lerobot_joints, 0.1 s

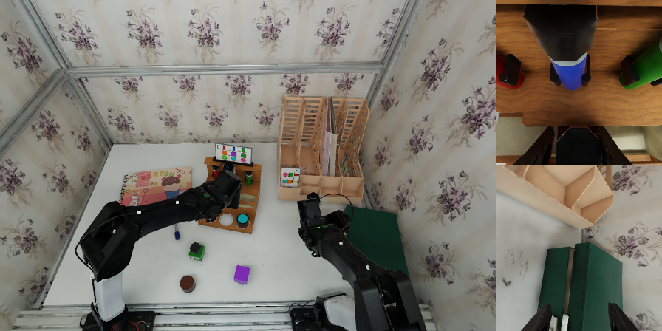R joints 10 71 31 -18 51 -19, 272 -384 105, 48 -70 -52, -1 -60 80, 51. L joints -46 112 80 -18 -21 -26, 395 -16 104, 68 -17 -71, -23 -97 2, 41. Camera -127 -76 873, 65 -1 -76, -2 -100 0
{"right_j1.pos": 10.0, "right_j2.pos": 70.8, "right_j3.pos": 30.6, "right_j4.pos": -17.9, "right_j5.pos": 51.3, "right_j6.pos": -19.3, "right_grip.pos": 58, "left_j1.pos": -46.1, "left_j2.pos": 112.5, "left_j3.pos": 79.7, "left_j4.pos": -17.6, "left_j5.pos": -21.4, "left_j6.pos": -25.5, "left_grip.pos": 46}

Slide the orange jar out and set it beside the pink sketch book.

{"right_j1.pos": 10.0, "right_j2.pos": 70.8, "right_j3.pos": 30.6, "right_j4.pos": -17.9, "right_j5.pos": 51.3, "right_j6.pos": -19.3, "right_grip.pos": 58, "left_j1.pos": -42.4, "left_j2.pos": 107.6, "left_j3.pos": 73.7, "left_j4.pos": -16.2, "left_j5.pos": -18.7, "left_j6.pos": -21.4, "left_grip.pos": 45}
